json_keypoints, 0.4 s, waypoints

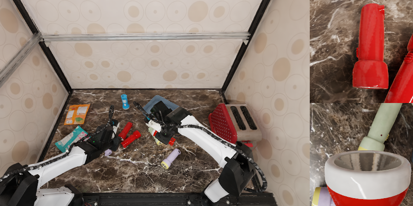R 259 -100 172, 23 14 -96, 83 -55 12, 35. L 300 153 85, 65 -20 -73, -35 -94 -6, 48. Camera -125 -51 885, 64 -1 -77, -2 -100 0
{"right": {"points": [231.0, -116.8, 288.0, 235.8, -85.2, 169.1, 281.5, -115.3, 175.7]}, "left": {"points": [221.7, 176.6, 173.1, 288.0, 121.3, 83.1, 311.7, 185.2, 87.1]}}

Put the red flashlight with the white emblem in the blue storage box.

{"right": {"points": [280.0, -129.0, 286.8, 290.7, -100.2, 169.0, 322.4, -125.1, 172.8]}, "left": {"points": [220.5, 175.6, 182.5, 287.6, 117.9, 94.5, 311.7, 182.6, 97.5]}}
